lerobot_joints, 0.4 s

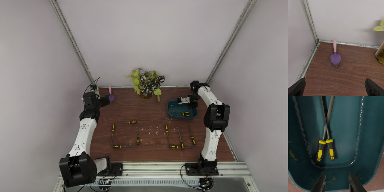R joints -2 123 109 -73 0 -83, 433 -316 94, 5 1 -100, 99 -14 5, 38. L joints 8 71 59 -13 0 0, 400 365 275, 89 13 -44, 14 -99 1, 93. Camera -126 50 897, 65 1 -76, 0 -100 -2
{"right_j1.pos": -2.4, "right_j2.pos": 123.1, "right_j3.pos": 109.0, "right_j4.pos": -72.7, "right_j5.pos": -0.2, "right_j6.pos": -83.3, "right_grip.pos": 41, "left_j1.pos": 8.2, "left_j2.pos": 70.7, "left_j3.pos": 58.7, "left_j4.pos": -13.4, "left_j5.pos": 0.4, "left_j6.pos": 0.3, "left_grip.pos": 100}

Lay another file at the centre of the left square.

{"right_j1.pos": -3.3, "right_j2.pos": 129.3, "right_j3.pos": 112.4, "right_j4.pos": -75.1, "right_j5.pos": 0.5, "right_j6.pos": -88.1, "right_grip.pos": 28, "left_j1.pos": 8.2, "left_j2.pos": 70.7, "left_j3.pos": 58.7, "left_j4.pos": -13.4, "left_j5.pos": 0.4, "left_j6.pos": 0.3, "left_grip.pos": 100}
